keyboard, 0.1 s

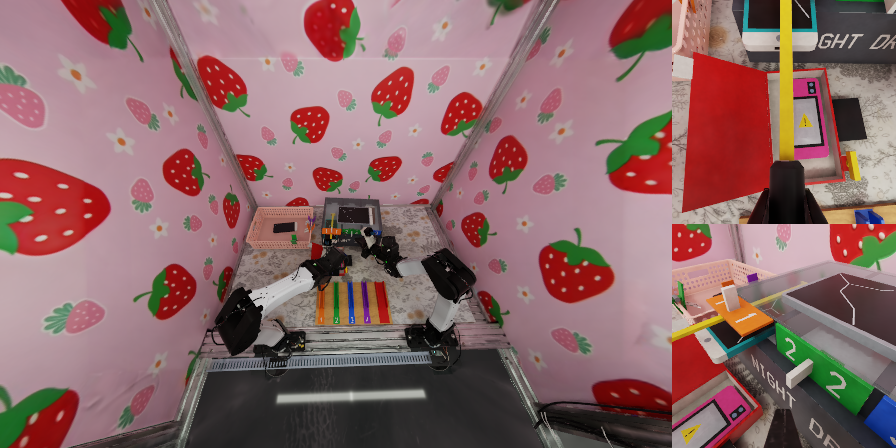R 107 771 528, -71 22 67, 69 3 72, 0. L -31 765 399, 6 77 63, 100 -3 -6, 20. Camera 893, 0 77 63, 100 0 0

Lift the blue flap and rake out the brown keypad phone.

R> d13 f5 s1 k1 L> a3 f1 s3 x20
